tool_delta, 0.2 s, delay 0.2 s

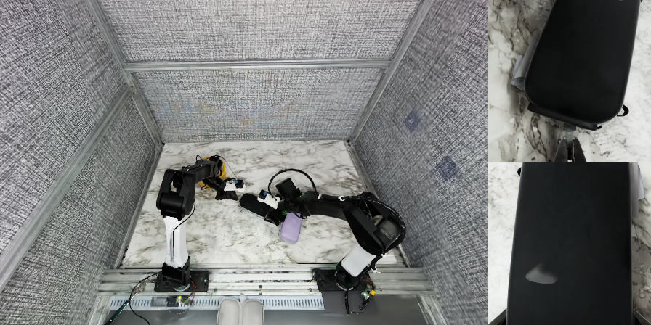R 99 859 417, -51 84 21, 43 4 90, 81. L -60 855 488, 64 74 -17, -21 -5 -98, 4. Camera 885, -2 77 64, 100 2 0

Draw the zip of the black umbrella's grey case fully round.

R513507500519502465488 L492498495497486508497
